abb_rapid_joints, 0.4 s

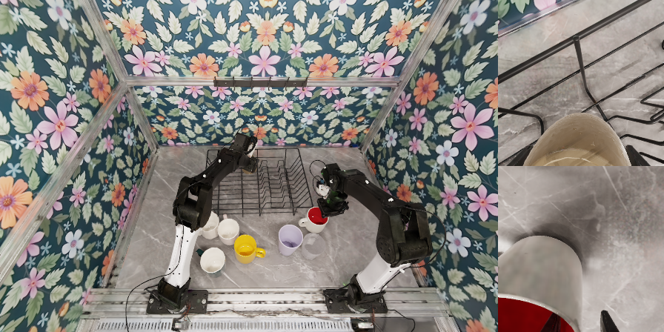R joints 10 98 70 -62 0 -2, 295 -257 77, -1 0 -100, 21 -98 0, 30. L joints -22 132 113 -32 4 4, 548 58 105, 55 -31 -78, -49 -87 -1, 68. Camera -122 65 899, 63 -1 -77, 0 -100 0
T_ROB_R: MoveAbsJ [9.7,97.5,69.5,-61.8,0.0,-2.1], vmax, fine, tool0;
T_ROB_R: g_MoveTo 29.8;
T_ROB_L: MoveAbsJ [-22.4,132.3,113.2,-31.6,4.1,4.3], vmax, fine, tool0;
T_ROB_L: g_MoveTo 68.3;

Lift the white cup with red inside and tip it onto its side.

T_ROB_R: MoveAbsJ [9.9,97.6,68.0,-59.7,0.2,-2.3], vmax, fine, tool0;
T_ROB_R: g_MoveTo 0.0;
T_ROB_L: MoveAbsJ [-22.5,134.2,111.2,-27.5,3.5,4.0], vmax, fine, tool0;
T_ROB_L: g_MoveTo 27.4;
